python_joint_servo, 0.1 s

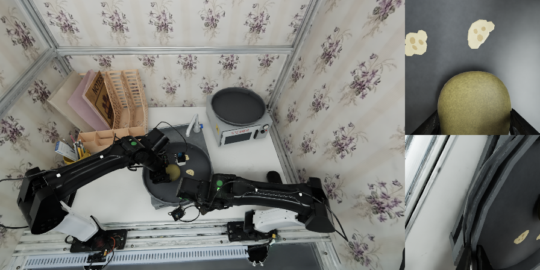R joints 73 67 55 -60 15 -49, 103 -82 144, 35 21 -91, 77 49 41, 5. L joints -46 89 72 -54 12 34, 214 33 142, 8 -35 -93, -99 -15 -3, 68. Camera -151 -71 844, 62 -6 -78, -7 -100 2
right.servo_j([1.282, 1.177, 0.957, -1.048, 0.266, -0.864])
right.gripper.move(0.005)
left.servo_j([-0.809, 1.559, 1.254, -0.941, 0.203, 0.593])
left.gripper.move(0.068)

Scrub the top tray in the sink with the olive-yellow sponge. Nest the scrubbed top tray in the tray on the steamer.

right.gripper.move(0.000)
left.servo_j([-0.766, 1.554, 1.203, -0.999, 0.185, 0.626])
left.gripper.move(0.027)
